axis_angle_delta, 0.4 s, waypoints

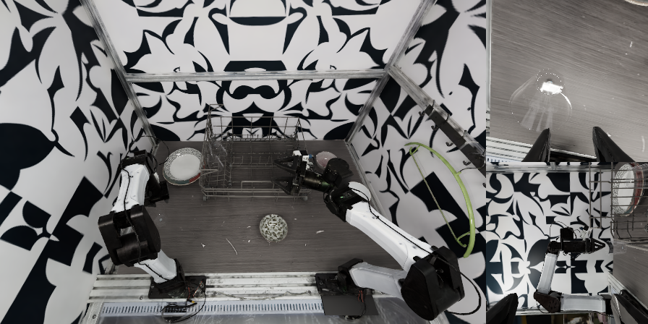R 285 -50 327, 33 94 -3, -2 -2 -100, 86. L 278 395 141, 0 2 -100, 34 -94 -2, 40. Camera -120 67 885, 63 -1 -78, -2 -100 0

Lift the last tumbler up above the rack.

right rotation: -0.37 0.93 0.01 0.1; gripper: 8.7
left position: -0.3 0.1 -5.6; rotation: 0.24 -0.97 0.03 1.2
